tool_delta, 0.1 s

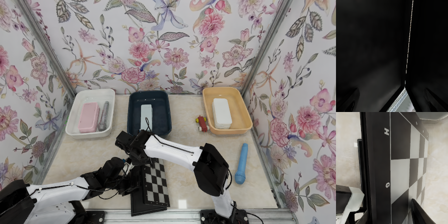R -97 768 365, -1 95 30, 99 -4 17, 46. L -113 836 267, 76 64 10, 63 -77 9, 92. Camera 888, 1 77 64, 100 -1 0

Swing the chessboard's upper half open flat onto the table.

R507526474512500503499 L499496500501500499502
